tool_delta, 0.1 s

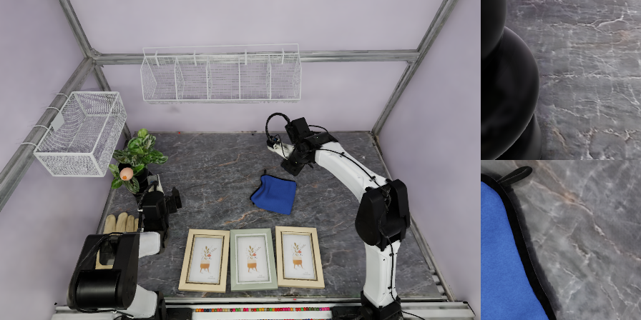R 181 741 582, -10 90 43, 60 -29 75, 37. L -284 786 488, -25 40 88, 97 5 26, 91. Camera 872, 0 78 63, 100 0 0

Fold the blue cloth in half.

R504491504505493493499
